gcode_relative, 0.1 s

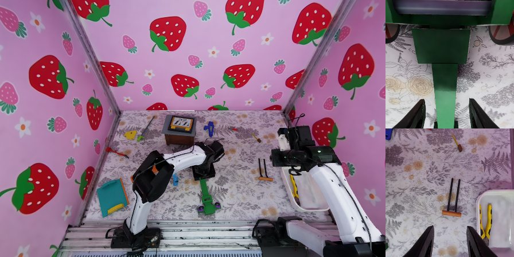R 259 -296 219, 49 0 -87, 0 -100 1, 44. L 256 13 37, 0 -1 -100, 18 -98 1, 54. Camera -122 61 885, 64 0 -77, -1 -100 -1

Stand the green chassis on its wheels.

T1 G91 G1 X0.0 Y0.0 Z0.0 A0.0 B0.0 C0.0 S44.3
T2 G91 G1 X0.3 Y-0.3 Z-2.1 A0.0 B0.0 C0.0 S54.1
